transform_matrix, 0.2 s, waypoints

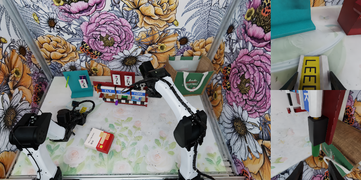R 427 -190 218, 46 -27 -85, 86 -11 50, 42. L 415 270 19, 86 -23 -46, -25 -97 2, 54. Camera -135 -58 885, 65 -1 -76, -1 -100 1
right matrix: 0.226 0.860 0.458 0.427 0.957 -0.108 -0.269 -0.190 -0.182 0.499 -0.847 0.218; gripper: 0.042
left matrix: 0.452 -0.248 0.857 0.415 -0.096 -0.969 -0.229 0.270 0.887 0.021 -0.462 0.019; gripper: 0.054

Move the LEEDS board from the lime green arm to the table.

right matrix: 0.226 0.860 0.457 0.427 0.957 -0.108 -0.269 -0.190 -0.182 0.498 -0.848 0.218
left matrix: 0.398 -0.250 0.883 0.427 -0.098 -0.968 -0.230 0.269 0.912 0.005 -0.410 0.025; gripper: 0.043
